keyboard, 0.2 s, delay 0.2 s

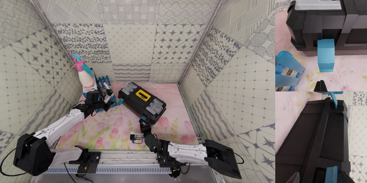R 34 667 247, -37 22 90, -8 -98 21, 54. L -201 627 398, 55 62 56, 72 -1 -69, 0. Camera 802, 0 77 64, 100 0 0

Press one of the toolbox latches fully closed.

R> d9 r16 s19 q3 l1 z39 L> d6 f15 w8 i2 q1 l1
